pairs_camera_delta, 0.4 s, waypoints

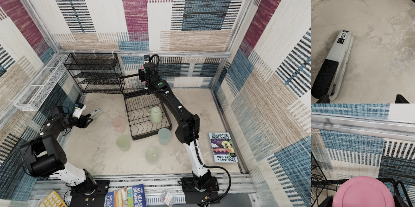R -58 -213 855, -23 -58 79, 97 -19 14, 67. L -464 102 909, 30 -6 95, 92 27 -28, 71. Camera 882, -1 -63 -78

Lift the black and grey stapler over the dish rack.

R: position x=+5 y=-9 z=-5 rotation rx=+2.2 ry=+1.6 rz=+0.7 grip=-41 | L: position x=-43 y=+5 z=+26 rotation rx=-0.5 ry=-5.3 rz=+11.7 grip=-1
